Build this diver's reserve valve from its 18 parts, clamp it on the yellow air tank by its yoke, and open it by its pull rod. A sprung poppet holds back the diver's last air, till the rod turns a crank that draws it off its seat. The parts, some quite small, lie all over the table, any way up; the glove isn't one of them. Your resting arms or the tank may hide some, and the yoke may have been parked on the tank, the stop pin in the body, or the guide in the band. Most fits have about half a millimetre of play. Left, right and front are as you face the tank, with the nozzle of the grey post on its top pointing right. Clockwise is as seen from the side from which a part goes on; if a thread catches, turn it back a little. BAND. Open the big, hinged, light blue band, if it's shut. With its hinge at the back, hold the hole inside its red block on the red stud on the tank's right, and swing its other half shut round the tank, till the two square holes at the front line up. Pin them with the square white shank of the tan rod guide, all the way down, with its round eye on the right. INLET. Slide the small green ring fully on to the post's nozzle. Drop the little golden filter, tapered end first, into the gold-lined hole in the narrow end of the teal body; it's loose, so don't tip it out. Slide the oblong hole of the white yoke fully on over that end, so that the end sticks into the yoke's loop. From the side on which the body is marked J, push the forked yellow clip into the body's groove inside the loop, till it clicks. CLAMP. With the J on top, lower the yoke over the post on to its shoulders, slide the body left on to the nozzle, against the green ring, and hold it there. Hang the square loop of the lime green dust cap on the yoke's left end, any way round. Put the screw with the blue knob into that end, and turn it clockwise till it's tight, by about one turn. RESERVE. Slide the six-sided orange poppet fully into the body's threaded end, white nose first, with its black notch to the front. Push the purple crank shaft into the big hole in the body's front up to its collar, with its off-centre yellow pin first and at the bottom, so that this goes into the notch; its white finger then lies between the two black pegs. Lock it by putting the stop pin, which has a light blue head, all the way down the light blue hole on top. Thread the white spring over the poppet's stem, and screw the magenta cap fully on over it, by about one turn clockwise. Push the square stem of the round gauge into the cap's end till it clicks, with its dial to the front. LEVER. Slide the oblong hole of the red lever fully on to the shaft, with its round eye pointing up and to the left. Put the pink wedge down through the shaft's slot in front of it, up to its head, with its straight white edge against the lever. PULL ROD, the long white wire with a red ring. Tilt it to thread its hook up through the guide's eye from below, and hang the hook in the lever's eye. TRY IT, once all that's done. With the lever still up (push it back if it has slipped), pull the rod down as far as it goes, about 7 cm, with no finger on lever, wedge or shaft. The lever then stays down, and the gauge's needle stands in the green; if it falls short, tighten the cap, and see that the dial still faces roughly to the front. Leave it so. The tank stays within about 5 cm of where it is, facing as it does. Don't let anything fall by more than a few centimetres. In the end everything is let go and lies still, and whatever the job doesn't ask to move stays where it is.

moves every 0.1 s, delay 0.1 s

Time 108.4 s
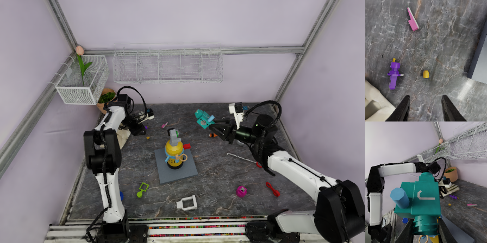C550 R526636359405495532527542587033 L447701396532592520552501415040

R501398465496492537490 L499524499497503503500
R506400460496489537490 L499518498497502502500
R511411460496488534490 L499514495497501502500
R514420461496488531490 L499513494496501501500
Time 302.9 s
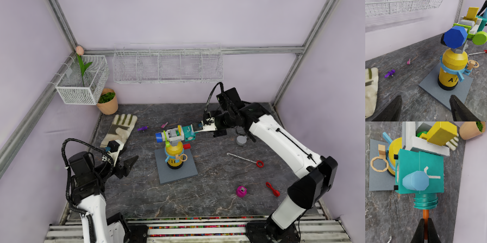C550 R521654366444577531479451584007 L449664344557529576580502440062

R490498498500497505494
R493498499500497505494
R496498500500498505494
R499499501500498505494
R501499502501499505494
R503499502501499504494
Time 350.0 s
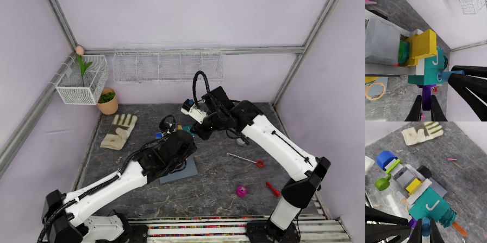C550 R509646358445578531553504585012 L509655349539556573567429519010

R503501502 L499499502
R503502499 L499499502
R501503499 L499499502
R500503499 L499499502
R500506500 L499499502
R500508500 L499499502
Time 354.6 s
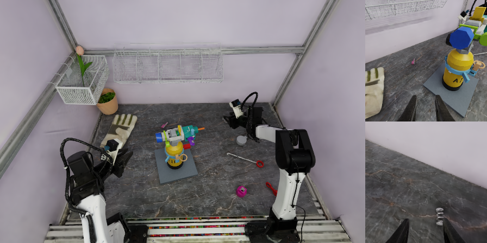C550 R565696420450547573583501555046 L447664345554530579582504442023

R520531508498507498500 L505501497499502498500
R514528510499505498500 L503501498
R511515510501504498500 L502501499
R510503510502503499500
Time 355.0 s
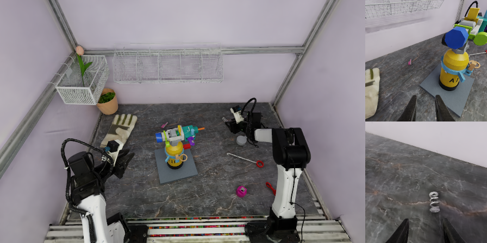C550 R569709420455552572586504551046 L448664344557529577580502440023

R509491510504503499500
R509488510505502499500
R509488510505502499500
R508489510505502499500
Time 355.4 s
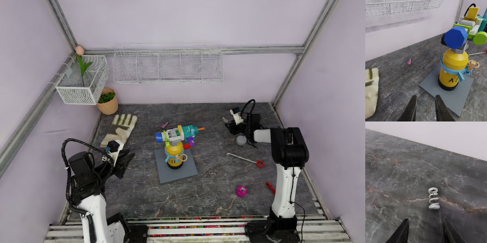C550 R570711420456553572586504550046 L449664344557529577580502440023

R508490509504502499500
R505491508503501499500
R503493506
R501496503
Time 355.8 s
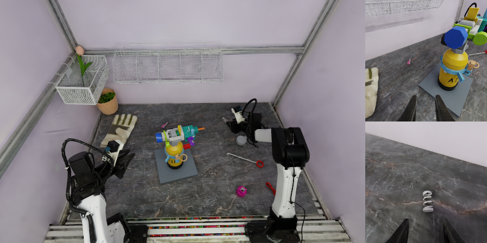C550 R572709422457551575587502549046 L449664344557529577580501440023

hold
hold
hold
hold
R496507503501498499500
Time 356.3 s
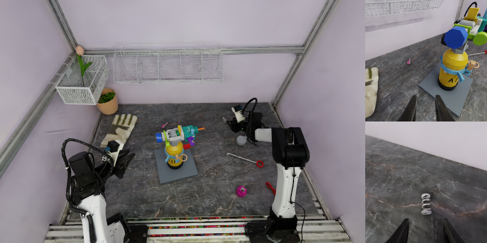C550 R572709422457550575587502549046 L449664344557529577580501440023

R492512506501497498500
R491517509501497498500
R491518509
R492513506
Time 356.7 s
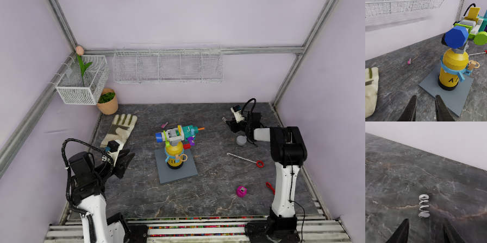C550 R572712425457551575587500550046 L448665344557529577580501440023

R491509506
R490506505
R490506506
R490508505
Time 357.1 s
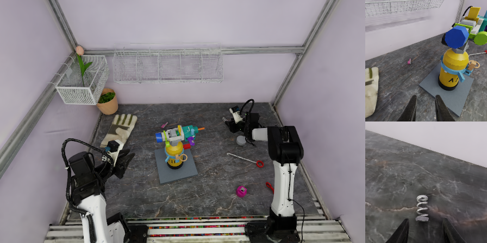C550 R571715427457551575587499550046 L448665344557529577580501440023

R491509505
R491510504
R492507503
R492505501
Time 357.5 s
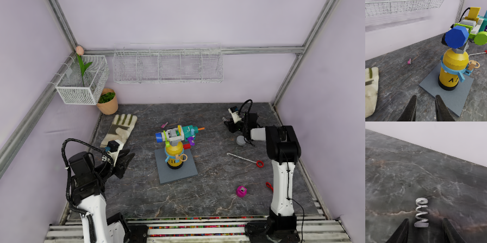C550 R570717428457551575587499550046 L448665344557529577580501440023

R493503500
R493502500
R493502500
R493502500
R494502500
R496502499
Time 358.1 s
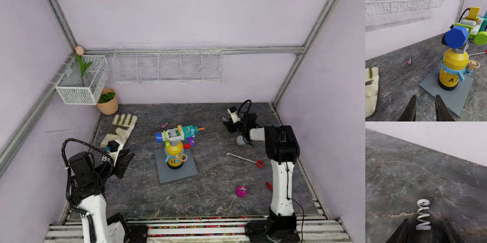C550 R569717428457551575586499551046 L448665344557529577580501440023

hold
hold
hold
hold
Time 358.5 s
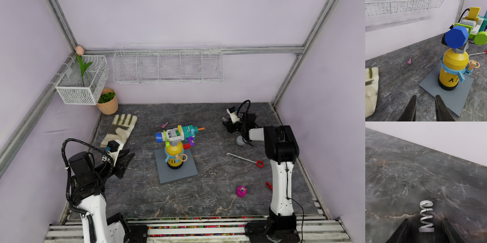C550 R568717428456550575586499551046 L448665344557529577580501440023

hold
R501501499500500500460
R501501499500500499460
R501501499500500499475
R500501499500500500483
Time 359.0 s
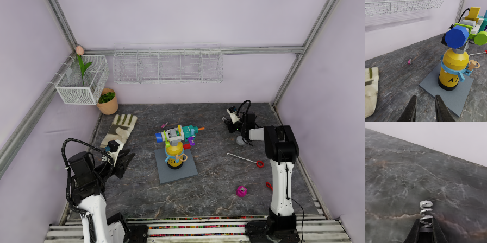C550 R568717429457550575586499551018 L448665344557529577580501440023

R500501499500500500483
R500501499500500500483
R499493498499499500490
R498484496498499500490
R499475497
R500466499500500500490
R500467500
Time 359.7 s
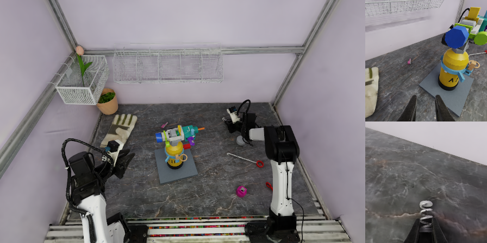C550 R568717428457552574586500551018 L448665344557529577580501440023

R499469502
R499475502
R499479502
R499479502
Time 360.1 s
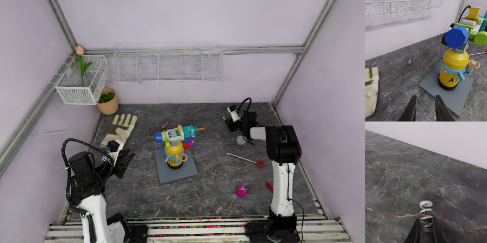C550 R568714428457552574586500551018 L448665344557529577580501440023

R499478502
R499479503
R499483503
R499491502
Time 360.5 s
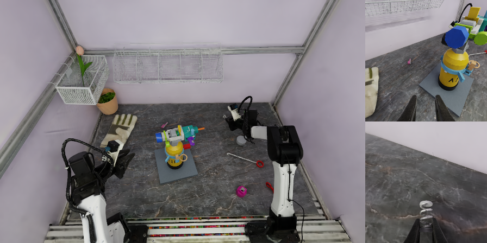C550 R568710428457551574586499551018 L448665344557529577580501440023

hold
R500502500
hold
hold
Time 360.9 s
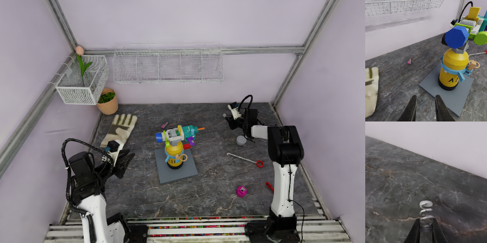C550 R568709428457550575586499551018 L448665344557529577580501440023

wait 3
R496493497502497499490
R492484493505493499490
R481466486515486495490
R470450479524478493490
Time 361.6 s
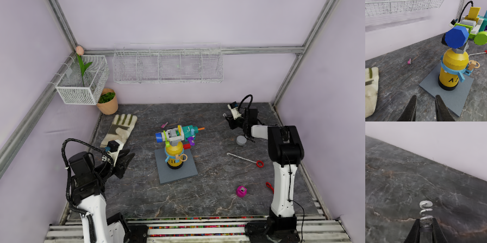C550 R567707428456549575585496553018 L448665344557529577580501440023

R460442466535470489490
R454439458543465486490
R455445448547465484490
R458448443550465484490
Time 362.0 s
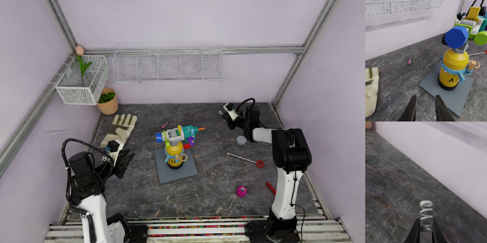C550 R557691418440533573567470568018 L448665344557529577580501440023

R464450438552467484490
R469452436554468484490
R479453436555472485490
R487455437555474485490
